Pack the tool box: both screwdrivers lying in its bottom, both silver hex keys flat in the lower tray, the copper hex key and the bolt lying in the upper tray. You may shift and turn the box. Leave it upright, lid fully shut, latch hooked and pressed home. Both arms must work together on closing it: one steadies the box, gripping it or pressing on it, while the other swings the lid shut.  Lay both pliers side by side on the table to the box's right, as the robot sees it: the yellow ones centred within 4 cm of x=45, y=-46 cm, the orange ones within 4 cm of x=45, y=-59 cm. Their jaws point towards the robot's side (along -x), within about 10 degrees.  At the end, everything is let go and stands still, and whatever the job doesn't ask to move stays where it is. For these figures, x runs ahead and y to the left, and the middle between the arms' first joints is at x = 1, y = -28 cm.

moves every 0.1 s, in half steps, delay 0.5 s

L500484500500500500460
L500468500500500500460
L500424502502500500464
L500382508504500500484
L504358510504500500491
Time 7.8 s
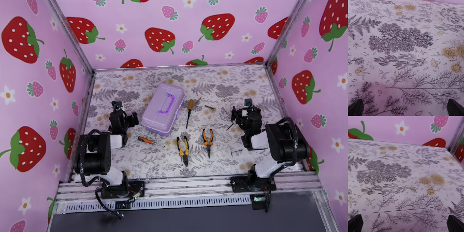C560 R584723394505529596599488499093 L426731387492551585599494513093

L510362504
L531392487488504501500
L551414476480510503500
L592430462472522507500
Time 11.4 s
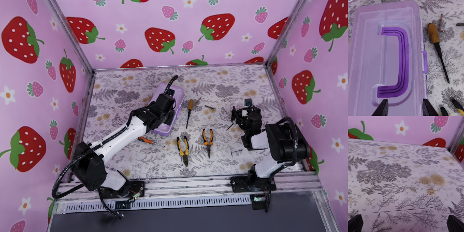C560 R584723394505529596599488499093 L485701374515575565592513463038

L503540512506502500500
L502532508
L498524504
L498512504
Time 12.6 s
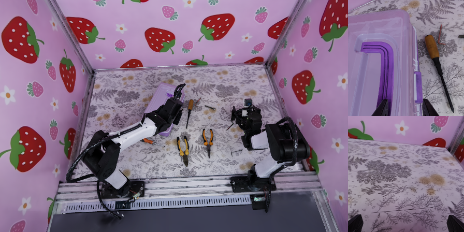C560 R584723394505529596599488499093 L491711382516567572592516464038

L496506494
L496506494
L496506494496500502493
L496506494496500502493
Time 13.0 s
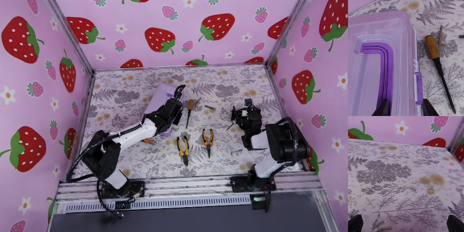C560 R584723394505529596599488499093 L492711382516566573592517464038

L498506494496502502486
L500508494496502502486
L502508492496502500486
L498508494496500502488
L496506496498500502488
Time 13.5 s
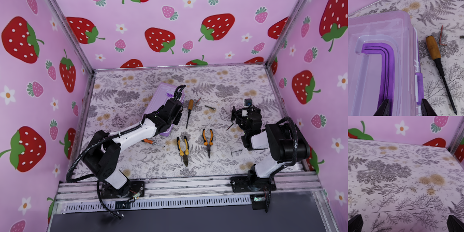C560 R584723394505529596599488499093 L491711382515566573592518465032

L498506496498500502493
L498506496498500502493
L498506496498500502493
L498506496
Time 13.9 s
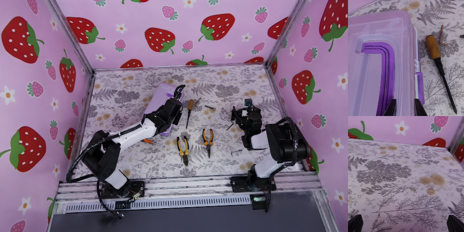C560 R584723394505529596599488499093 L491712382516566573592517464019

L498504498
L498504498
L498504498
L498504498
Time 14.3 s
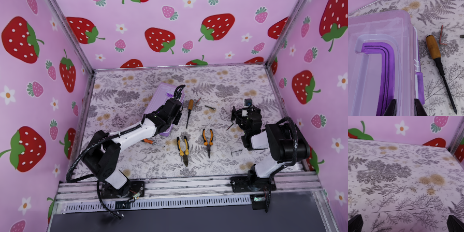C560 R584723394505529596599488499093 L491712382516566573592517464019

L498504496
L498504498
L498504498
L498504498
L498504498
L498504498
L498504498
R488500503498492500471 L499498518498496502490
R474500507496486498471 L500492540498494502490
R437498515490466496484 L501492560500490500490
R405492524486448491500 L503492576502490498490
R368484534482428491500 L500492588506488498490
R348484533478414489500 L498492592506488496490
R337494527476406493500 L498490594508486496490
R331506518476402495500 L498490594508486496490
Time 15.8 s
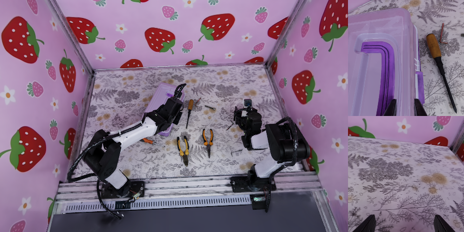C560 R582725394501532595599487503064 L491712384514569571592518465019

R327524508472400497500 L498490594510486498490
R326528502472398499500 L496490596510486498490
R332516500476402507500 L496492578510488498490
R340508497479406513500 L495494562510490496490
